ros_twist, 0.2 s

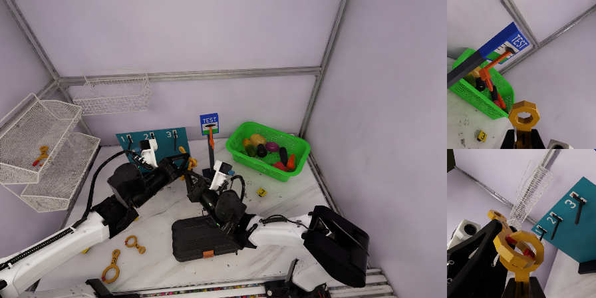R 286 17 294, 79 58 20, 46 -34 -82, 10. L 318 26 336, 72 -69 -1, -40 -43 81, 10. Camera -126 -65 822, 69 -5 -72, -8 -100 -1

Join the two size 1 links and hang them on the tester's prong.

right_twist: {linear: {x: 0.000, y: 0.001, z: 0.003}, angular: {x: 0.00, y: 0.00, z: 0.00}}
right_gripper: {position: 0.000}
left_twist: {linear: {x: -0.002, y: 0.003, z: 0.004}, angular: {x: -0.01, y: -0.02, z: -0.03}}
left_gripper: {position: 0.000}
